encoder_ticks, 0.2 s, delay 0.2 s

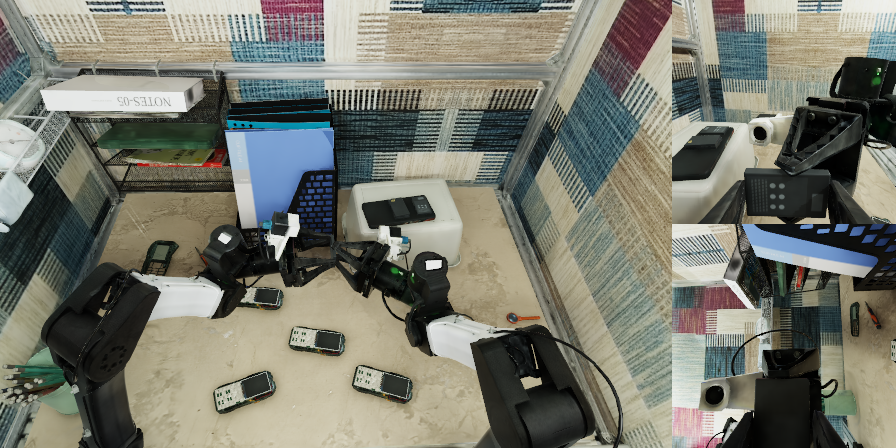R joints 20 93 39 59 -44 96, 360 -51 237, 44 89 5, -4 7 -100, 39. L joints -27 108 54 65 53 -9, 360 -28 241, 17 -98 10, -98 -17 2, 53. Camera -101 -67 879, 64 3 -77, 6 -100 1
2276,3111,2492,2716,1552,3145,39,1739,3278,2663,2785,2647,1947,53

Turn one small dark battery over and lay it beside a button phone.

2275,3115,2487,2732,1551,3149,52,1739,3278,2663,2785,2647,1947,46
